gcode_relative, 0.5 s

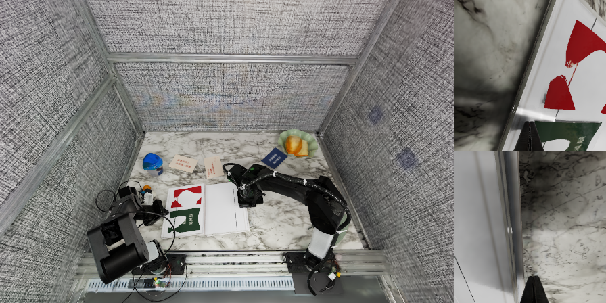R 217 -64 63, 0 -4 -100, 4 -100 4, 0. L 202 311 29, 33 -47 -82, 36 -74 57, 0. Camera -141 52 868, 64 -2 -77, -2 -100 2

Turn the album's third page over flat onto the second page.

T1 G91 G1 X0.9 Y27.0 Z-6.0 A0.0 B-0.1 C0.1 S0.0
T2 G91 G1 X8.5 Y5.3 Z1.7 A0.9 B-2.2 C0.5 S0.0
